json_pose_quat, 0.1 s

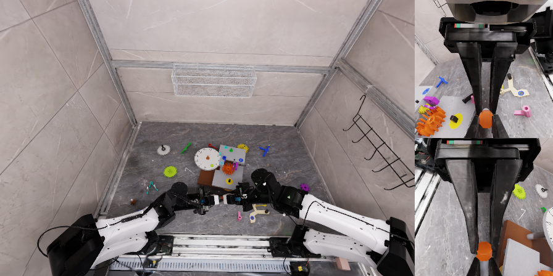R 147 -16 176, 17 79 -59, 91 11 40, 10. L 141 17 179, 19 -97 -17, -91 -11 -39, 13. Camera -119 83 849, 65 -1 -76, 1 -100 3
{"right": {"position": [0.147, -0.016, 0.176], "rotation": [0.185, -0.524, -0.721, -0.413], "gripper": 0.010}, "left": {"position": [0.141, 0.017, 0.179], "rotation": [0.301, 0.480, -0.596, 0.569], "gripper": 0.013}}

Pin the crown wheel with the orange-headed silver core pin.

{"right": {"position": [0.147, -0.018, 0.180], "rotation": [0.181, -0.520, -0.722, -0.420], "gripper": 0.023}, "left": {"position": [0.140, 0.016, 0.181], "rotation": [0.305, 0.478, -0.595, 0.569], "gripper": 0.003}}
